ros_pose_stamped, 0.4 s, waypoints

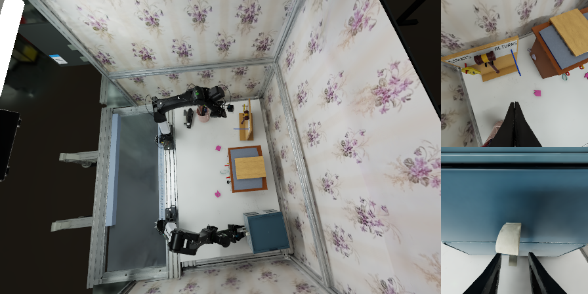R 469 -390 54, 92 4 -39, 4 -100 0, 38. L 425 303 288, 56 -25 -79, -40 -92 1, 0. Camera 352 -168 1279, 3 27 -96, 99 -11 0
right_pose: {position: {x: 0.4687, y: -0.3897, z: 0.0536}, orientation: {x: -0.834, y: -0.018, z: -0.552, w: 0.011}}
right_gripper: {position: 0.0385}
left_pose: {position: {x: 0.4252, y: 0.3027, z: 0.2881}, orientation: {x: 0.926, y: -0.194, z: 0.315, w: 0.069}}
left_gripper: {position: 0.0000}

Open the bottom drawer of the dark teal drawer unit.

right_pose: {position: {x: 0.4692, y: -0.3902, z: 0.0436}, orientation: {x: -0.840, y: -0.013, z: -0.543, w: 0.008}}
right_gripper: {position: 0.0380}
left_pose: {position: {x: 0.4252, y: 0.3027, z: 0.2881}, orientation: {x: 0.927, y: -0.193, z: 0.315, w: 0.068}}
